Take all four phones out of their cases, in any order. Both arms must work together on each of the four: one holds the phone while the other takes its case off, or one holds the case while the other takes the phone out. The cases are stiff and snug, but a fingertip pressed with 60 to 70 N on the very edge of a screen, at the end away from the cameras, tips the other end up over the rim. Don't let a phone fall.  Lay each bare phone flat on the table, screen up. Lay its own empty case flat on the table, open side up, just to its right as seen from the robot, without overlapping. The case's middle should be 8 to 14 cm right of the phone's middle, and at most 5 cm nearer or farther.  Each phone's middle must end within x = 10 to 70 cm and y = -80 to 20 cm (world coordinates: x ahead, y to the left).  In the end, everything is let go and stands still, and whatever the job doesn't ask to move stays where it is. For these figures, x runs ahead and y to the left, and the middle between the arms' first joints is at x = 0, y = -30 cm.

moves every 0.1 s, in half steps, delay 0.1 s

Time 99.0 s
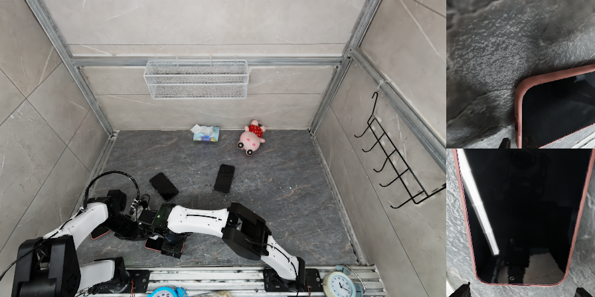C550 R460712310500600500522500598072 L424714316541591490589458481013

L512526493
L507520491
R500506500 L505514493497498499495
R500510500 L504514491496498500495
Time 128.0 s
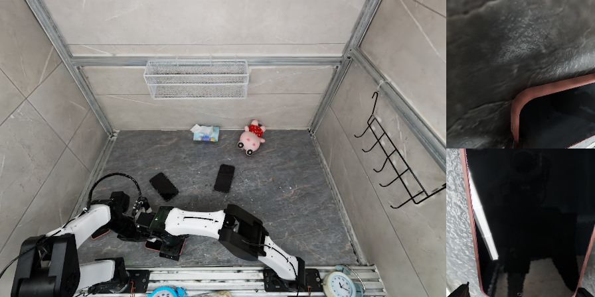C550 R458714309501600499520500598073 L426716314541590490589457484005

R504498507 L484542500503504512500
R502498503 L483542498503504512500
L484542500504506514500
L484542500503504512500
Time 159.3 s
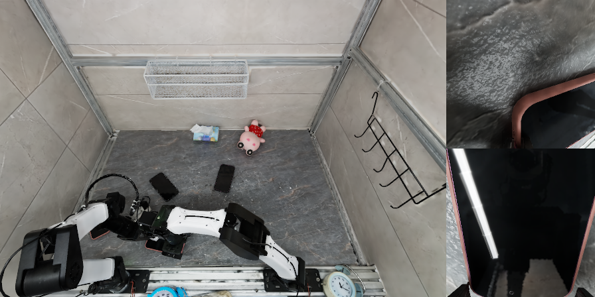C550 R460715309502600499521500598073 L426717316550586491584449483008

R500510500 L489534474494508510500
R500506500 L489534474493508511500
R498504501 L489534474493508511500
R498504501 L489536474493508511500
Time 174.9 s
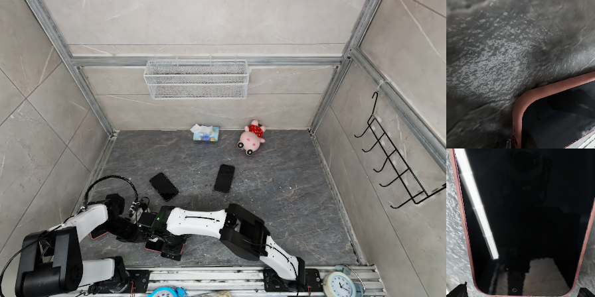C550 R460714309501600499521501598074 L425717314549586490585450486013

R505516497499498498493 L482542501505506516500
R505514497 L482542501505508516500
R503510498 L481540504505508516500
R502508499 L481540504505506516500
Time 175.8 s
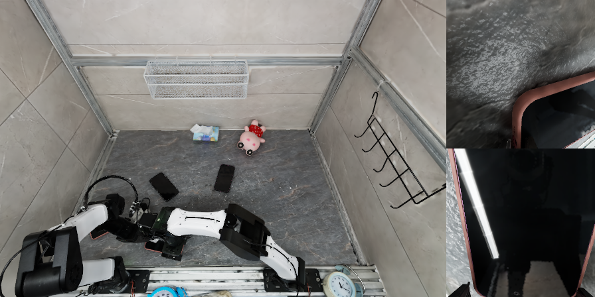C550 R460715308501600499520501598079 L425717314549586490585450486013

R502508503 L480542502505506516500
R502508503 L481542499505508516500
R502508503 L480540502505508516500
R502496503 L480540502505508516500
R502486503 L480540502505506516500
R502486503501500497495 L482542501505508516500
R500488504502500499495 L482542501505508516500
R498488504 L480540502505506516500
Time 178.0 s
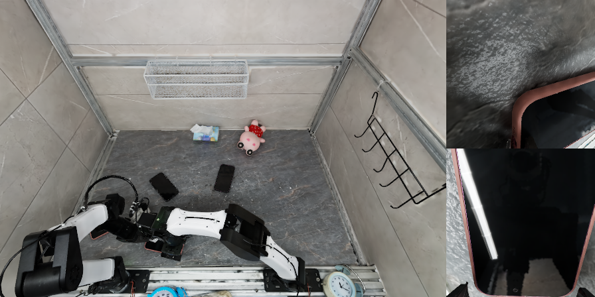C550 R460714308501600500520500598075 L426717314550586490585450486013

R502508499 L480542502505506516500
R499502498 L480542502505506516500
L480542502505508516500
L480540502505508516500
L480540502505508516500
L480542502505506516500
R500496500500500500506 L481542499505508516500
R500488500500500500506 L479542500505508516500
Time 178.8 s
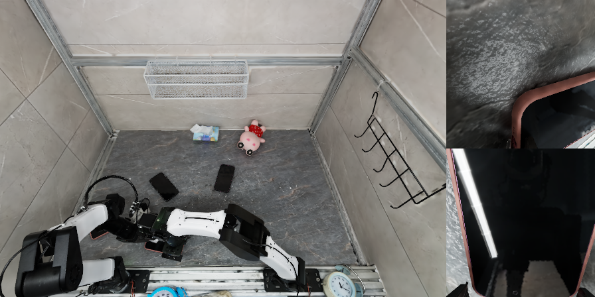C550 R460715308502600499520500598076 L426717314550586490585449486013

R498488504 L480540502505508516500
R496490509 L480540502505508516500
R495490507501500502495 L480542502505508516500
R495490507501500502495 L479542500505508516500
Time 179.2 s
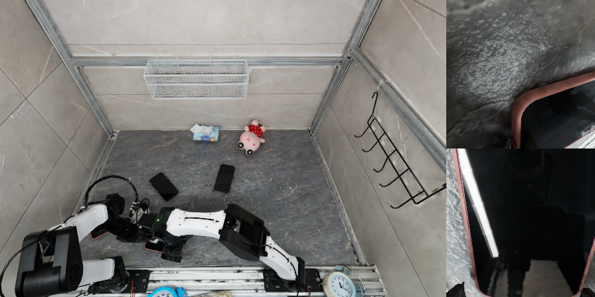C550 R460715308502600499520501598078 L426717314550586490585449486013

R495490507501500502494 L479542500505508516500
R496490505 L479542500505508516500
R495490503 L480540502505508516500
R494490501 L480540502505506516500
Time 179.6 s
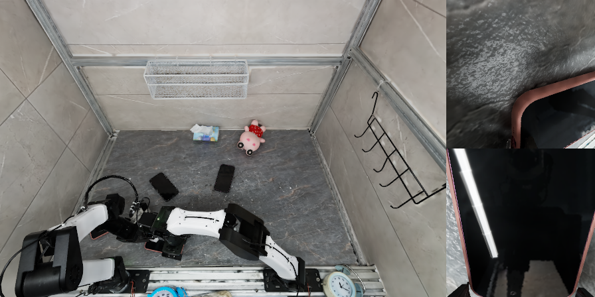C550 R460715309502600499520501598073 L426717314550586490585449486013

R494490501 L480542502505506516500
R497492499 L479542500505506516500
R500494500 L480540502505506516500
R503496498 L480540502505506516500
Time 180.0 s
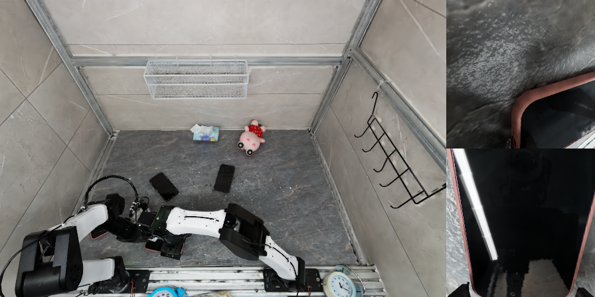C550 R459714309500600499520500598073 L426717314550586490585449486013

R502496499 L480540502506508518500
L480540502505506516500
L479540503505506516500
L480540502505506516500
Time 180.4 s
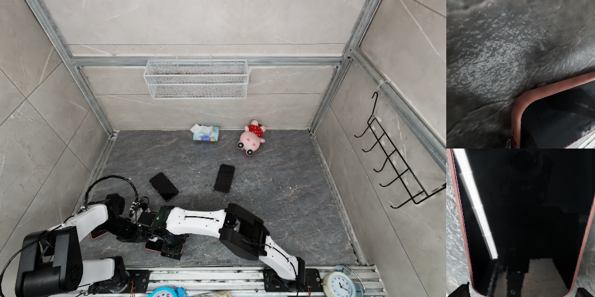C550 R459714309501600499520500598073 L426717314550586490585449486013

L480540502505506516500
L480542502505506516500
R500504500 L480540502505506516500
R500510500 L480540502505506516500
R500514500 L480540502506506518500
R500514500 L480540502506506518500
R503514498 L479540503505506516500
R503514498 L479540503505506516500
R506514499 L480540502505508516500
R506514499 L479542500505508516500
R506514499 L479542500505506516500
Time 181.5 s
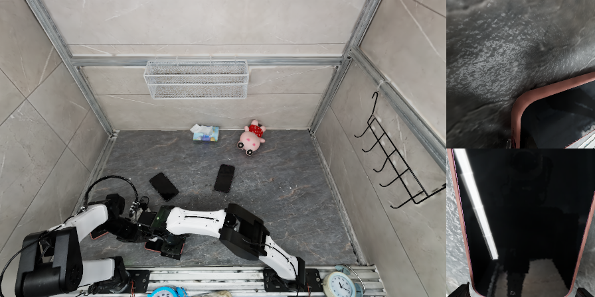C550 R459714309501600499520500598073 L426717314550586490585449486013

R503510498 L479542500505506516500
R502506499 L480540502505508516500
R502506499 L479540503505508516500
R502506499 L479540503505506516500
R502506499 L479542500505506516500
R502504499 L480542498503508517500
R502506499 L479542500505508516500
R502504499 L480540502505506516500
R502506499 L479542500505506516500
R502504499 L480540502505506516500
R502504499 L479540503505508516500
R502504499 L479540503506508518500
R502504499 L479542500505506516500
R502504499 L479542500503506517500
R502504499 L479540500505508516500
R502504499 L479540503505506516487
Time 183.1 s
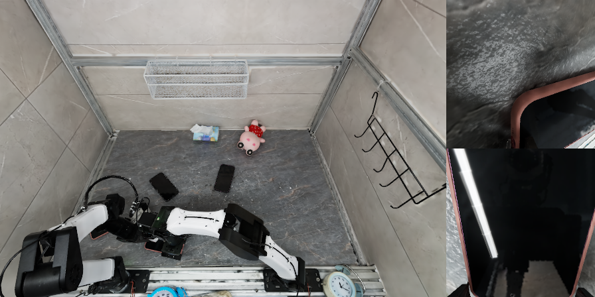C550 R460715309501600499520500598073 L426717314550586490585449486013

R502504499 L479542500503508517487
R502506499 L475542496502508520492
R502506499 L476542495501508518495
R502506499 L478540499503508517496
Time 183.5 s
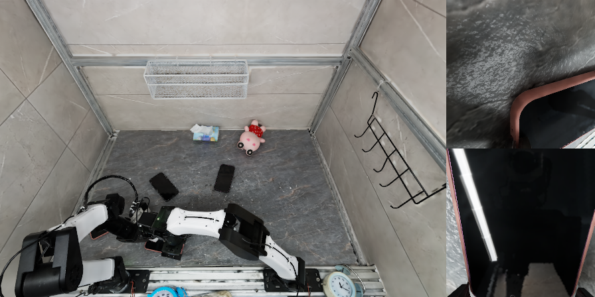C550 R460715309501600499520500598073 L426716314550586490585449486005

R502506499 L477540497503508517500
R502506499 L479540496503508517496
R502506499 L479540496503508517496
R502506499 L479540496503506517496
R502506499 L480540498503506517497
R502506499 L478540499505506516497
R502506499 L478538499505506516497
R502506499 L479538500505506516497
R502506499 L479538500505506516498
R502506499 L479538500505506516498
R502506499 L479540500505506516498
R502506499499500498495 L479538500505506516498
R502506499499500498495 L479538500505506516499
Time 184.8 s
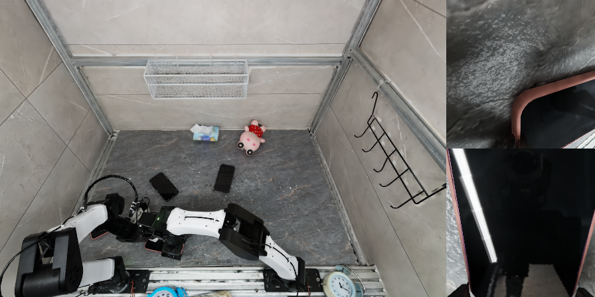C550 R460715309501600499520500598071 L425716314549587491585450485003

R502506499499500498490 L479538500505506516499
R502506499499500498495 L479540500504506514499
R502506499499500498495 L479540500504506514499
R503506501499500498495 L479540500505506516499
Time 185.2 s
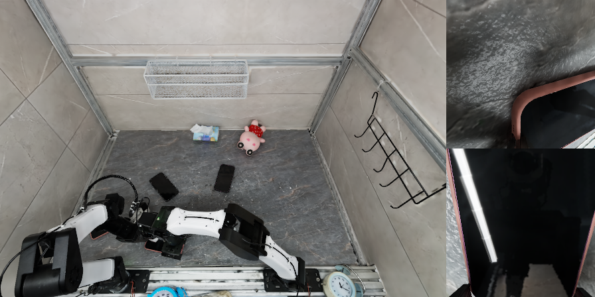C550 R460715309501600499520500598071 L425716314549587491585450485003

R503506501499500498505 L481540499504506514499
R502506499 L479540500504506514499
R502506499 L479538500505506516499
R503506501 L479540500505506516499
R502506499 L481540499504506514499
R503506501 L479538500505506516499
R502506499 L479538500505506516499
R502506499 L488514500502504508514
R503506501 L497488499500500500511
R503506501 L493476495490486503508
R502504499 L491458496480472502500
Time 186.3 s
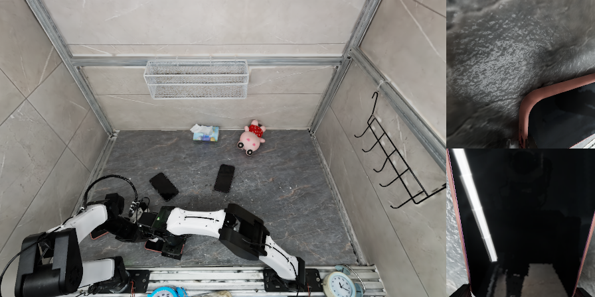C550 R460715309501600499520500598071 L424717314547588491587452486014

R502504499 L487454498474460503500
R502506499 L486458504474454506500
R502504499 L489472497470450508500
R502504499 L494480494468448509500
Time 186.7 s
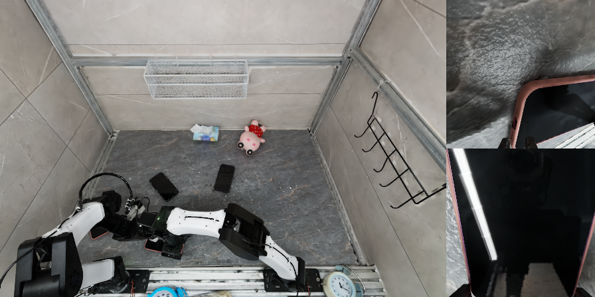C550 R460715309501600499520501598071 L424712314547588490588453507014

R502504499 L494482497471446510500
R502504499 L494484501471446510500
R500504500 L495484503474446511500
R502504499 L495484503472446512500
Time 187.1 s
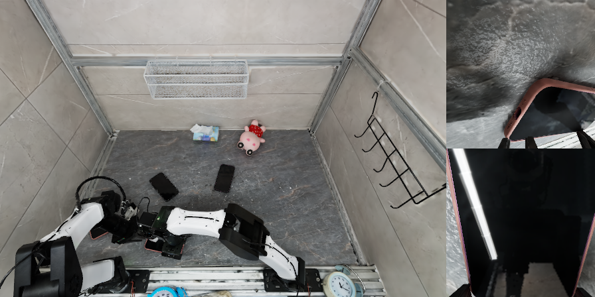C550 R460715309501600499520501598071 L423711314546588490585459532013

R502504499 L498486504474446511540
L498488504474446511540
R500504500 L498490504474446511540
R500504500 L498492504474444511540
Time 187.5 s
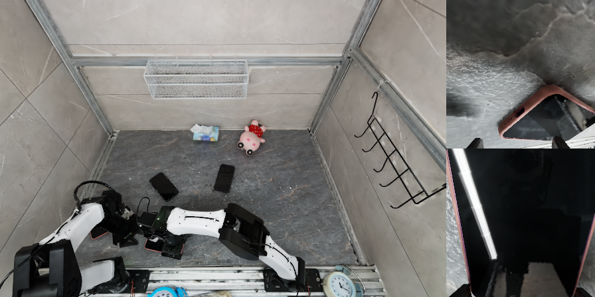C550 R460715309501600499520501598071 L424710313544589490574470560062

L498494504474444511530
L498494504476444510511
L499496505477444511500
L500498504477444511500
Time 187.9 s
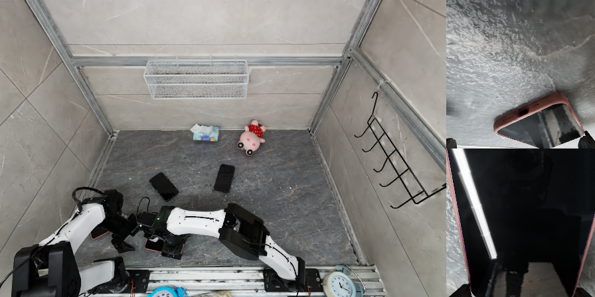C550 R460715309501600499520501598071 L424710313543590490559480578091

L504500502477444511500
L507504500477446511500
L506504499482458508500
L507506496483462507500
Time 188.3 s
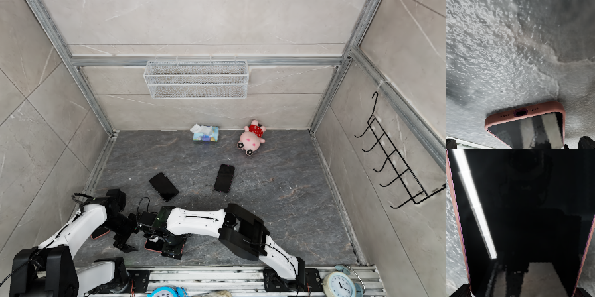C550 R460715309501600499520501598071 L426710314542591491540491591091

L507508496485464506500
L511508496486464508500
L508506498488470507500
L503504498491478505500
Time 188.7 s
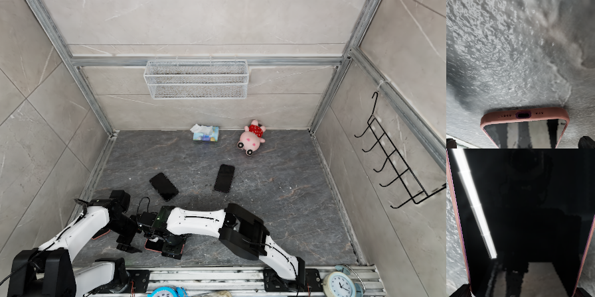C550 R460715309501600499520501598071 L429711313540591492524498597091

L498502501493486504500
L497502499495492503500
L496500498497494502500
L496500498
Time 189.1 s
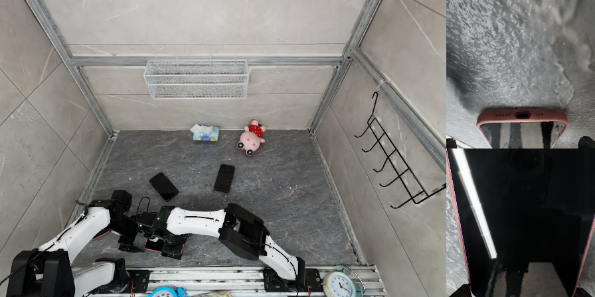C550 R460715309501600499520501598071 L429711314540591492519500598091

L496500498
L498500497
hold
hold
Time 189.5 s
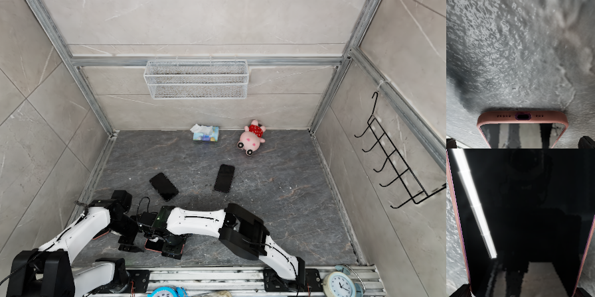C550 R460715309501600499520501598071 L429712314540592492518501598091

hold
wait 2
L509504499
L516508504
L517510506
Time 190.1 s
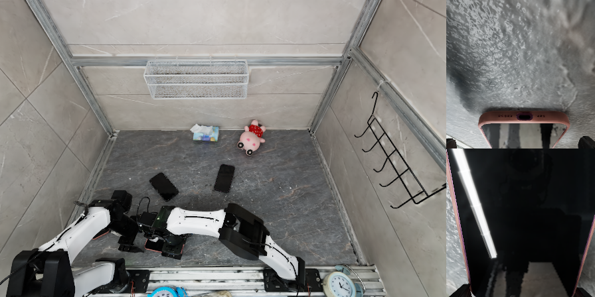C550 R460715309501600499520501598071 L429712314539592492518501598091

L514516508
L510518508
L510520508
L511520507
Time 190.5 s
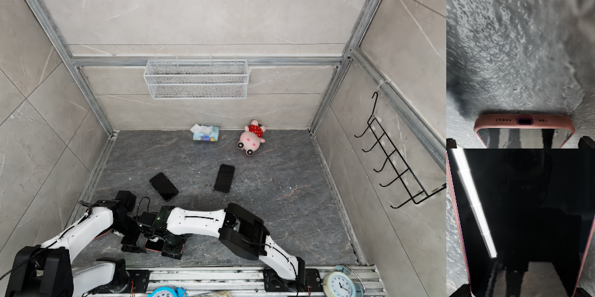C550 R460715309501600498520501598071 L431714314539592491517502598091

L510520506
L508512509
L506506510
L506502510
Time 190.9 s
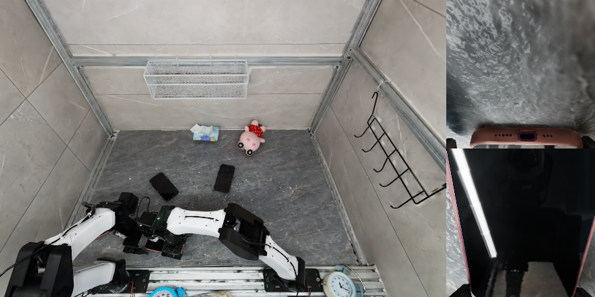C550 R460715309501600498520501598071 L431716313539592490517503598091

L507502508
L506502506
L506502506
L505502504
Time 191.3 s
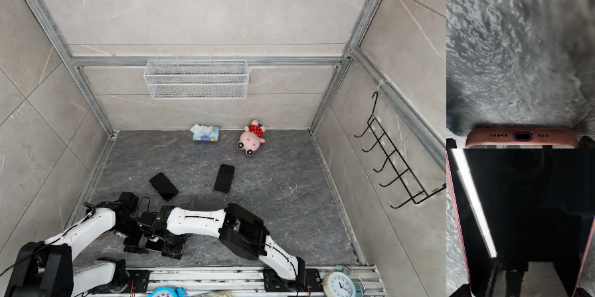C550 R460715309501600498520501598071 L431716314539592491517502598091

L504502502
hold
hold
hold
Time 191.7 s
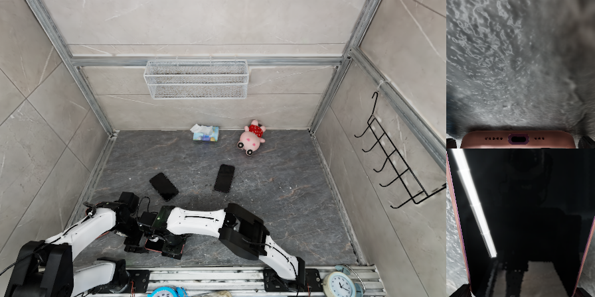C550 R460715309501600498520501598071 L432716314539592492517501598091

hold
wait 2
L502500499500502500495
L502500499500502500495
L501500497500502500495
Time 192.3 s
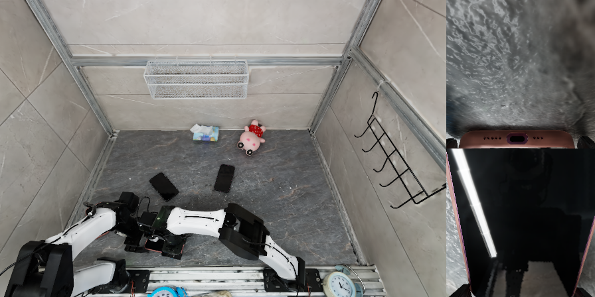C550 R460715309501600498520501598071 L432716315539592492517501598089

L501498497500500500495
L501498497500500500495
L501498497500500500495
L501498497500502500495
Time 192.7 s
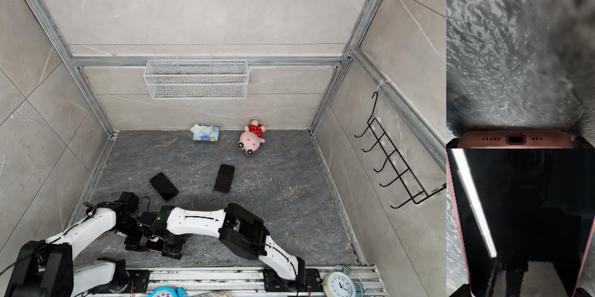C550 R460715309501600498520501598071 L432716315539592492517501599081

L501498497500502500495
L501498497499502498495
L501498497499500498495
L501498497499500498495
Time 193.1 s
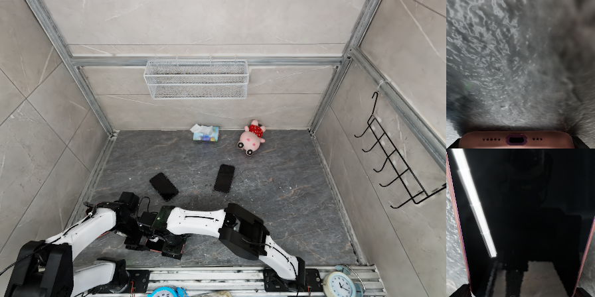C550 R460715309501600498520501598071 L432716314539592492517501598075

L502498499499500498495
L502498499499500498495
L502498499499500498509
hold
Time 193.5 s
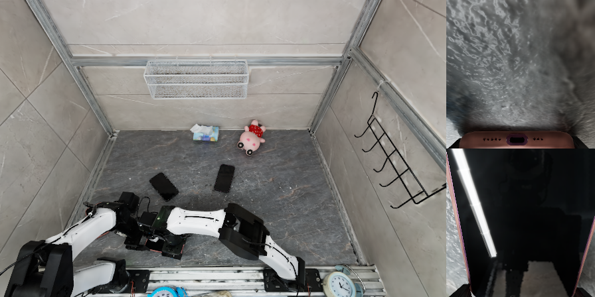C550 R460715309501600498520501598071 L432716314539592492517501598075

hold
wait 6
L502498499500500500490
hold
hold
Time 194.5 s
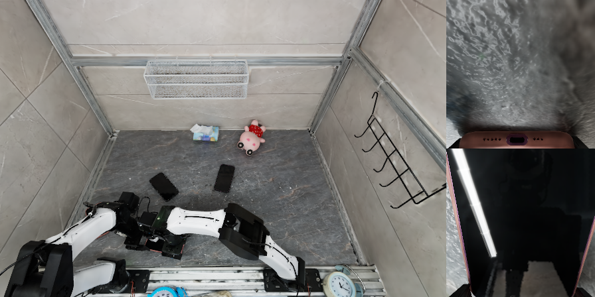C550 R460715309501600498520501598071 L432716314539592492517501598075

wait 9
R500502500502500499490 L489506497500500507490
L478512494499502514490
R500498500 L468518493498502520490
R500494500502500496490 L457526490497502527490
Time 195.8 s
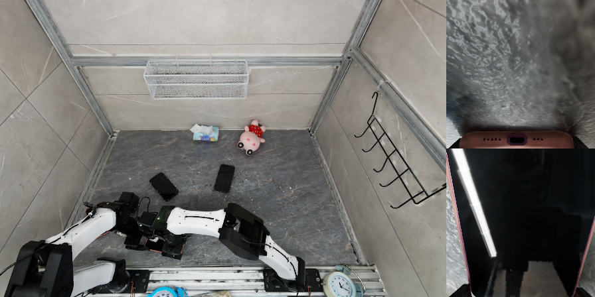C550 R460715309501600498520501598071 L432716314539592492517501598074

R502488499501500495490 L459524489497502527490
R500484500501500495490 L460524491496502525490
R498480501 L460524491497502527490
R498476501 L461524493497502527490
R498472501 L461524493498502529490
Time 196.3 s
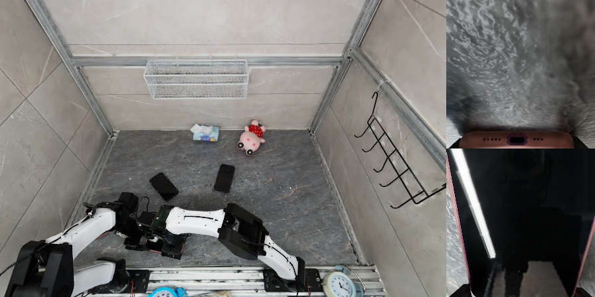C550 R460715309502600498519502598071 L432716314540591492517502599074

R497468502 L461524493498504529490
R495466503 L467520496500502523490
R493466504 L474516499500502521490
R491466505 L475514501501502518490
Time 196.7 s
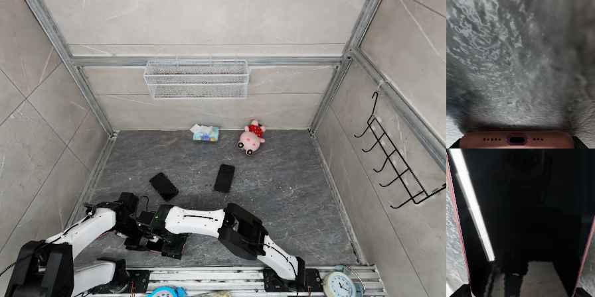C550 R461714308504600497519502598071 L433716314542590491517502599074

R490468506 L473516502502502520490
R490470506505502504490 L479514503503502517490
R488472507505502504490 L481510504504502514490
R487472505505502504490 L487508505504502511490
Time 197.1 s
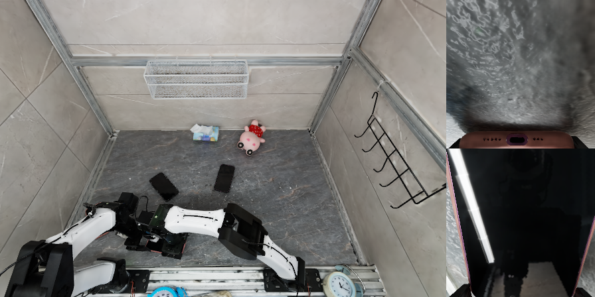C550 R461713308505600496519502598071 L433716313543590491517502599074

R487472505506502506490 L491506508503502510490
R485474506506502506490 L489506509503502510490
R485476506506502506490 L488508507504502511490
R485476506506502506490 L488508507504502511490
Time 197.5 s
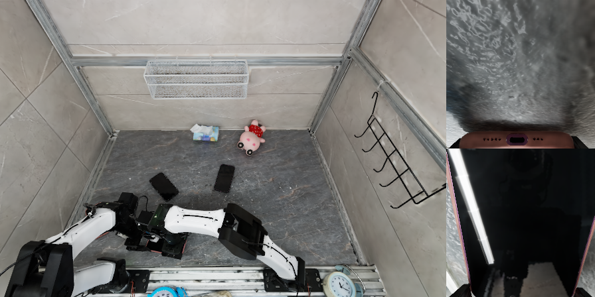C550 R461713308506600496519503598071 L433715313544590490516502599074

R485476506506502506490 L489508509504502511490
R485476506506502506490 L486508508504502511490
R483476507506502506490 L486508508504502511490
R483476507507502508490 L486508508504502511490
R483476507507502508490 L486508508504502511490
R483478507507502508490 L486508508504502511490
R483490507506502510490 L486508508504502511490
R483498507506502510490 L486508508504502511490
R487500505506502510490 L486508508504502511490
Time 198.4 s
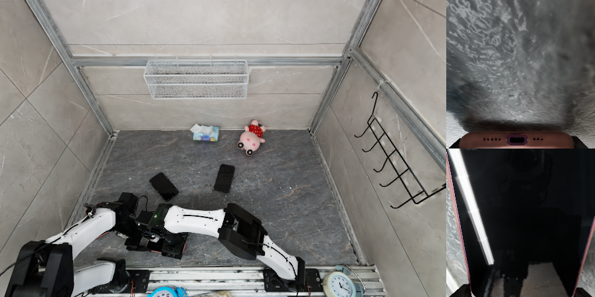C550 R461713308506600496519503598071 L433715313543590490516503599074

R490504506506502510490 L489506509505502509490
R492506507507502508490 L493506509504502507490
R494506506507502508490 L497504506505502504490
R497506506506502506490 L500502507
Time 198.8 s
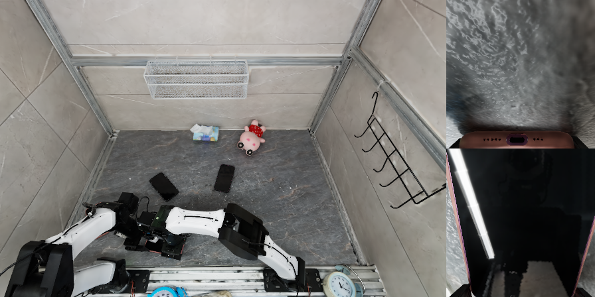C550 R460715308502600497519503598071 L432716313539591491517503599074

R500504504506502503490 L500500507
R501502506505502501490 L501502506
R501500506 L501502506503502501514
R500500504 L500502507503502501509
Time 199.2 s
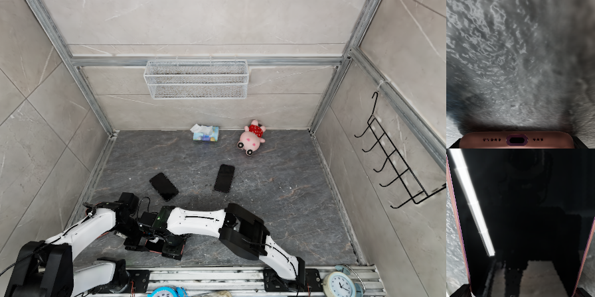C550 R460715308501600497519503598071 L432716313539592491517503599075

R500500504 L500502507503500501506
R499500505 L500502507
R500500507 L499500505
R500500507 L499500505
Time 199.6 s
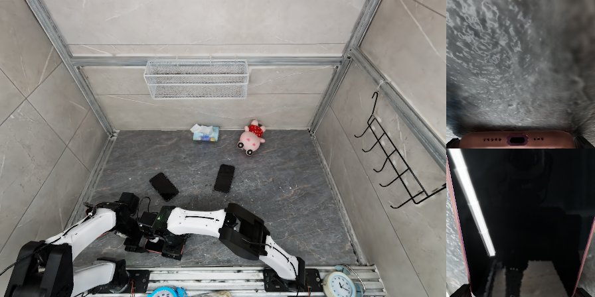C550 R460715308500600497520503598071 L432716314539592491518502598083

R499500505 L499500505
R499500505 L494500506
R499500505 L488498507
R500500507 L489498504
R500500507 L489498504
R499500505 L489500502
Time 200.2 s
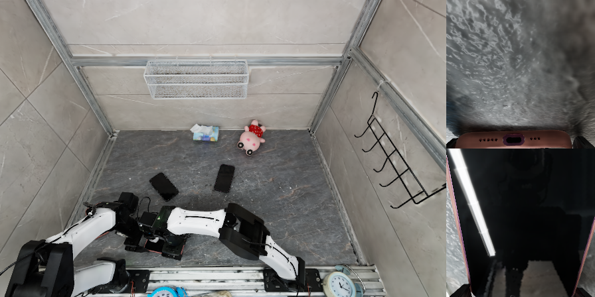C550 R460715308500600497520503598071 L432716314541591491519501598083

R499500505 L488500503
R499500505 L488500503499498505500
R500500507 L488500503499498505500
R500500507 L488500503499498505500
